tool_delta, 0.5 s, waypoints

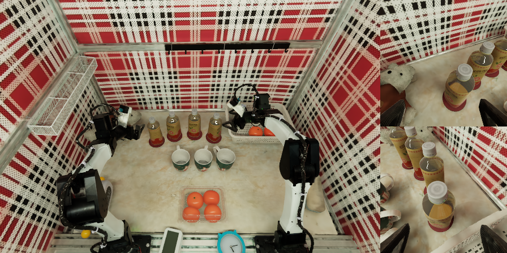R 181 716 646, -75 52 41, 48 0 88, 93. L -279 678 589, 36 42 83, 91 1 -40, 94. Camera 898, -1 77 64, 100 2 0

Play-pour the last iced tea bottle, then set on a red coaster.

R521490478503502499501 L500500500500500500501
